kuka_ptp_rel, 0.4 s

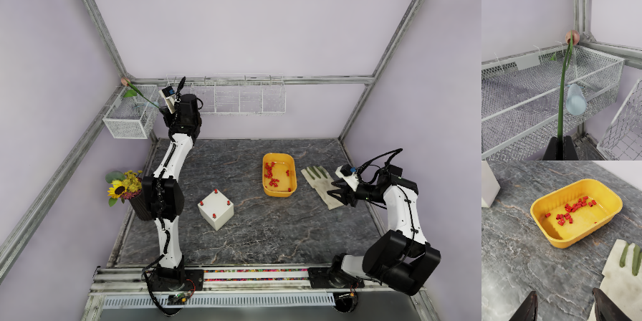R joints -30 75 64 -69 -53 -78, 274 -307 202, 49 65 -58, 79 -61 -1, 49. L joints -9 120 120 -9 -63 -4, 563 377 371, 56 83 -8, 82 -56 -10, 3. Camera -124 60 877, 63 -1 -78, -2 -100 0

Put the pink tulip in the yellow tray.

R: GRIP(49.5)
L: PTP_REL {A1 -5.76, A2 -3.98, A3 -0.58, A4 -1.17, A5 -4.27, A6 2.94}
L: GRIP(0.0)
